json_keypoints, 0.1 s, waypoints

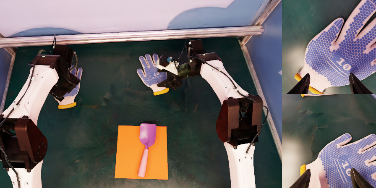R 533 -119 40, 8 80 -59, 99 -14 -5, 71. L 498 292 34, 8 25 -97, 80 -59 -9, 71. Camera 158 -6 760, 39 -3 -92, -6 -100 0
{"right": {"points": [522.6, -215.7, 110.9, 487.4, -112.7, 42.7, 577.7, -125.6, 37.9]}, "left": {"points": [488.8, 261.8, 149.8, 534.7, 264.7, 30.1, 462.2, 318.5, 37.9]}}

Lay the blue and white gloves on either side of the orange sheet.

{"right": {"points": [526.2, -211.0, 106.8, 490.7, -110.9, 34.3, 582.2, -123.9, 30.6]}, "left": {"points": [504.9, 265.0, 153.0, 562.7, 270.4, 38.4, 488.4, 323.7, 39.9]}}
